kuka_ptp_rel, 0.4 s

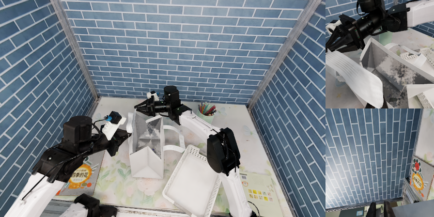R joints 36 133 115 5 -59 82, 417 165 269, -7 99 -11, -4 -11 -99, 10. L joints -15 45 55 -38 27 13, 235 163 313, 64 -64 -43, -71 -71 1, 6. Camera -82 6 816, 68 4 -73, 8 -100 1

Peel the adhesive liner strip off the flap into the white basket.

R: PTP_REL {A1 -0.01, A2 0.04, A3 0.09, A4 -0.04, A5 -0.02, A6 -0.08}
R: GRIP(5.9)
L: PTP_REL {A1 -0.44, A2 -0.10, A3 0.01, A4 0.00, A5 -0.37, A6 -0.23}
L: GRIP(1.6)
